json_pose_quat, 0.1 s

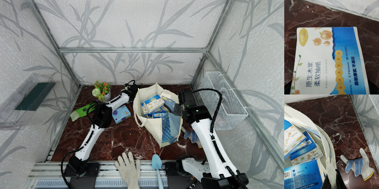R 272 -301 273, 60 -17 -79, -23 -97 3, 8. L 564 51 43, 64 22 -74, 35 -94 2, 94. Camera -124 -60 881, 65 -1 -76, -1 -100 0
{"right": {"position": [0.272, -0.301, 0.273], "rotation": [0.051, 0.939, -0.107, 0.323], "gripper": 0.008}, "left": {"position": [0.564, 0.051, 0.043], "rotation": [0.055, -0.917, -0.171, -0.357], "gripper": 0.094}}

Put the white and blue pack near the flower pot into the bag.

{"right": {"rotation": [0.052, 0.939, -0.107, 0.323], "gripper": 0.000}, "left": {"position": [0.575, 0.054, 0.041], "rotation": [0.044, -0.913, -0.174, -0.368], "gripper": 0.095}}
